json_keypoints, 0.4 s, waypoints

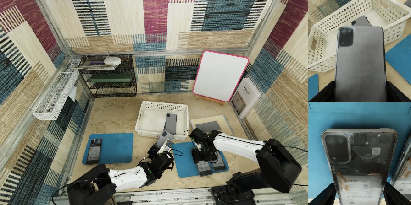R 175 -203 31, -4 -2 -100, 3 -100 2, 76. L 248 20 99, 80 -28 -53, -51 -78 -37, 76. Camera -72 88 879, 65 -7 -76, -14 -99 -2
{"right": {"points": [180.2, -201.3, 150.4, 173.5, -155.4, 29.7, 176.1, -251.5, 31.3]}, "left": {"points": [152.2, 53.5, 162.3, 223.8, -17.6, 81.5, 273.1, 57.2, 116.8]}}

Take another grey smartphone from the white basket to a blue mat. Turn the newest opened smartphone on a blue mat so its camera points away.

{"right": {"points": [184.7, -201.3, 150.3, 183.9, -161.8, 30.1, 183.1, -242.2, 30.5]}, "left": {"points": [154.5, 50.9, 181.3, 235.4, -18.2, 112.9, 274.0, 45.9, 140.4]}}
